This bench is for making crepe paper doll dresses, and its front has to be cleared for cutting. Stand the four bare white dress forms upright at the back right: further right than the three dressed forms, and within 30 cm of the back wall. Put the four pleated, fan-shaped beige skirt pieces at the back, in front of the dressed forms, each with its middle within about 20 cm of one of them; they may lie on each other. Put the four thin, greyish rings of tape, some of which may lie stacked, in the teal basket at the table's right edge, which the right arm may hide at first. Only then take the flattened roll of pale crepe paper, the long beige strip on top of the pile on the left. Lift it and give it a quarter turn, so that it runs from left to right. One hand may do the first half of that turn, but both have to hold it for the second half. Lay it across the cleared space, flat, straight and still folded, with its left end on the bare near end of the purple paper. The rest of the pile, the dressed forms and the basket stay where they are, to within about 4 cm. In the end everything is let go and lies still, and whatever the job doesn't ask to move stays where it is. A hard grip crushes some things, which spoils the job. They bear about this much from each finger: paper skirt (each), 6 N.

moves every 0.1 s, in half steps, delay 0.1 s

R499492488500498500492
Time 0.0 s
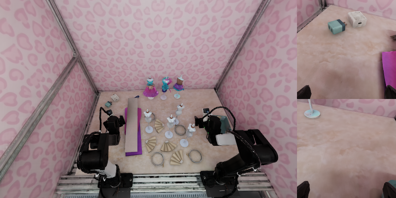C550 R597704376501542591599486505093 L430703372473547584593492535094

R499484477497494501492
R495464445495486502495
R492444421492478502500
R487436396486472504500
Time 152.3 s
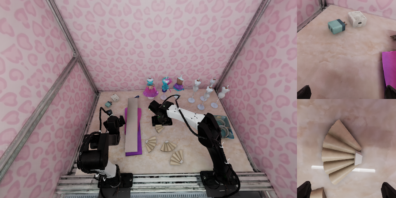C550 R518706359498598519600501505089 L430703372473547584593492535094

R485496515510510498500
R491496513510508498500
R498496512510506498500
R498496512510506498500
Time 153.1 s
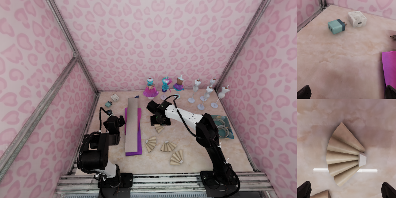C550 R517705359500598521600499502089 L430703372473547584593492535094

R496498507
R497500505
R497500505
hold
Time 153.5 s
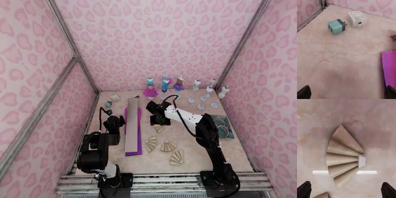C550 R517705360501597523600499501089 L430703372473547584593492535094

hold
hold
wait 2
R500520504
R500538509
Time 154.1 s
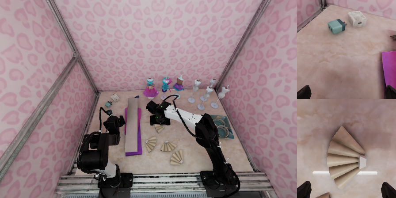C550 R516705360500597523600499501089 L430703372473547584593492535094

R502552510500498500500
R506546506
R507542504
R505534507
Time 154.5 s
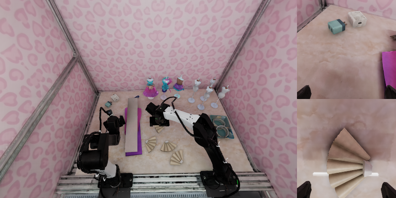C550 R515711361500597524600500502089 L430703372473547584593492535094

R508534506
R512536504
R512528502
R511526501
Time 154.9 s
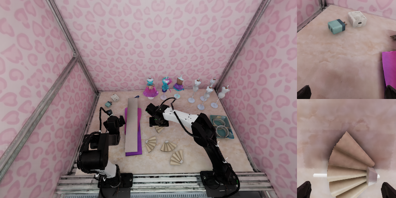C550 R515714363499597525600500502089 L430703372473547584593492535094

R511526501
R511530501
R513532500495498497500
R514528499495498497500
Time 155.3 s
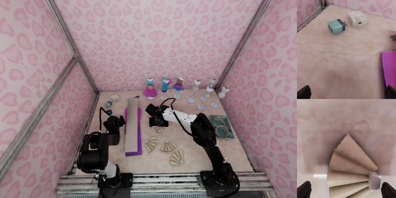C550 R514716363499597525600501502089 L430703372473547584593492535094

R515520497
R512516495
R512514495
R510514494
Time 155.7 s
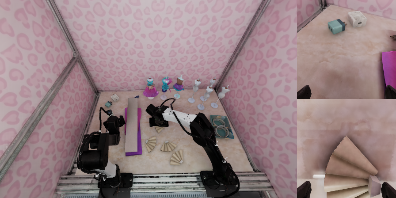C550 R515717364499597525600501502089 L430703372473547584593492535094

R512514495
R510512494
R507508495
R502504496
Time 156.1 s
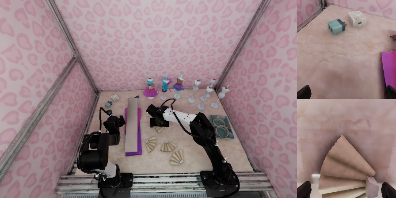C550 R516719363500597523600499502089 L430703372473547584593492535094

hold
hold
hold
R500500500500500500480
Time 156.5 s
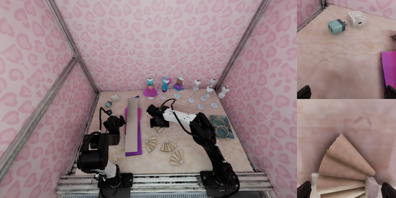C550 R516719363500597523600500503089 L430703372473547584593492535094

R500500500500500500480
R500500500500500500488
hold
hold
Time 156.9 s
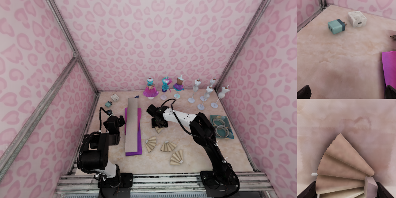C550 R516719363500597523600500503070 L430703372473547584593492535094

hold
R500486500
R500474500
R500442500
R496410503
R496406503
R501416498
